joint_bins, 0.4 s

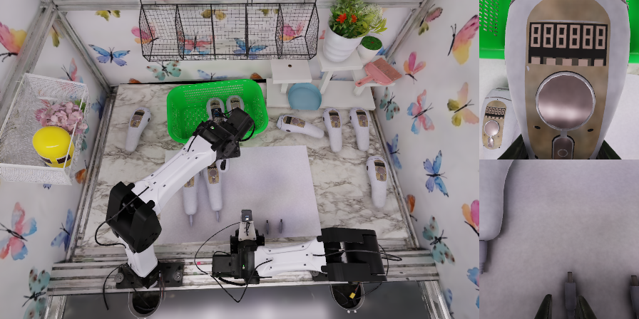R joints 89 107 59 -40 46 87, 125 1 38, 71 1 -70, 1 -100 0, 20. L joints -40 108 99 -63 -20 -46, 356 74 169, 44 8 -89, 14 -99 -2, 52. Camera -39 40 894, 44 -3 -90, -3 -100 2

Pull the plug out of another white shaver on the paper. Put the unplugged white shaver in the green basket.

126 133 139 129 133 119 55 149 135 142 134 133 150 30
